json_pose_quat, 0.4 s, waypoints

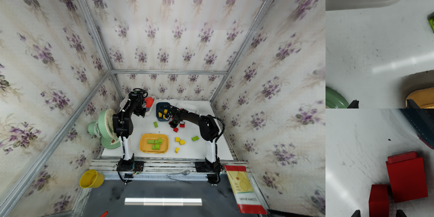R 352 -44 32, 13 18 -97, 82 -58 1, 30. L 374 256 155, -1 -1 -100, -28 -96 1, 43. Camera -148 66 854, 66 -1 -75, 1 -100 2
{"right": {"position": [0.352, -0.044, 0.032], "rotation": [0.049, -0.883, -0.456, -0.101], "gripper": 0.030}, "left": {"position": [0.374, 0.256, 0.155], "rotation": [0.004, 0.990, -0.141, -0.002], "gripper": 0.043}}

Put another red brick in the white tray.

{"right": {"position": [0.355, -0.045, 0.075], "rotation": [0.052, -0.887, -0.443, -0.117], "gripper": 0.000}, "left": {"rotation": [0.005, 0.990, -0.141, -0.001]}}
